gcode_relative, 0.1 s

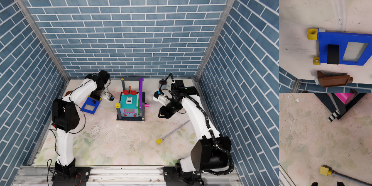R 264 -199 201, 8 47 -88, 70 -65 -29, 23. L 461 233 122, 27 39 -88, -95 27 -17, 47. Camera -120 -86 875, 63 1 -78, 0 -100 -2

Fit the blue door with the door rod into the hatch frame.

T1 G91 G1 X-6.4 Y-2.2 Z-4.6 A-2.1 B1.6 C-2.9 S23.7
T2 G91 G1 X0.0 Y0.0 Z0.0 A0.0 B0.0 C0.0 S48.4
